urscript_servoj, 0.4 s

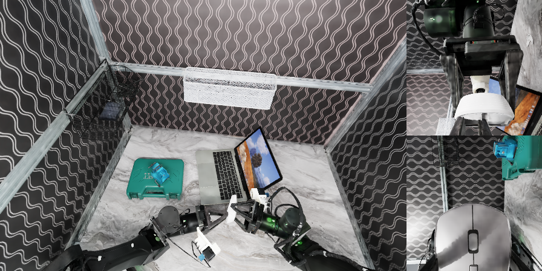R joints 34 75 22 52 -41 90, 227 -21 204, 26 97 -2, -3 -1 -100, 58. L joints -42 66 18 50 29 90, 201 15 216, 33 -95 1, 2 0 -100, 13. Camera -60 76 876, 67 5 -74, 11 -99 3
servoj([0.5993, 1.3079, 0.3761, 0.9072, -0.7179, 1.5791]) # right
rq_move(96) # right
servoj([-0.7377, 1.1591, 0.3064, 0.8806, 0.5069, 1.5777]) # left
rq_move(218) # left

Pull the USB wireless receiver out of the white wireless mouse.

servoj([0.6016, 1.3079, 0.3762, 0.9102, -0.7212, 1.5791]) # right
rq_move(113) # right
servoj([-0.7173, 1.1399, 0.2907, 0.8802, 0.5222, 1.5769]) # left
rq_move(232) # left
